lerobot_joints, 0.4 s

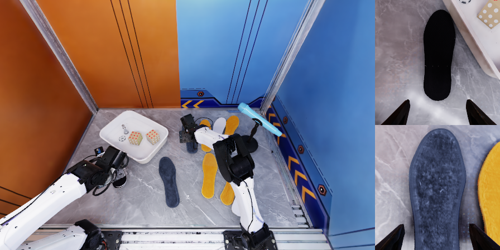R joints 28 131 95 -22 11 17, 502 -76 26, 55 7 -83, 13 -99 0, 81. L joints -26 65 46 -52 -25 -52, 236 266 118, 44 27 -86, 51 -86 -1, 76. Camera -61 -64 788, 65 0 -76, 0 -100 -1
{"right_j1.pos": 27.9, "right_j2.pos": 130.9, "right_j3.pos": 94.7, "right_j4.pos": -22.2, "right_j5.pos": 10.5, "right_j6.pos": 17.0, "right_grip.pos": 88, "left_j1.pos": -25.9, "left_j2.pos": 65.3, "left_j3.pos": 45.5, "left_j4.pos": -52.3, "left_j5.pos": -25.4, "left_j6.pos": -52.2, "left_grip.pos": 83}

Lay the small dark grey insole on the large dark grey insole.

{"right_j1.pos": 27.8, "right_j2.pos": 132.7, "right_j3.pos": 92.8, "right_j4.pos": -19.1, "right_j5.pos": 10.5, "right_j6.pos": 16.9, "right_grip.pos": 88, "left_j1.pos": -25.9, "left_j2.pos": 65.3, "left_j3.pos": 45.5, "left_j4.pos": -52.2, "left_j5.pos": -25.4, "left_j6.pos": -52.2, "left_grip.pos": 83}
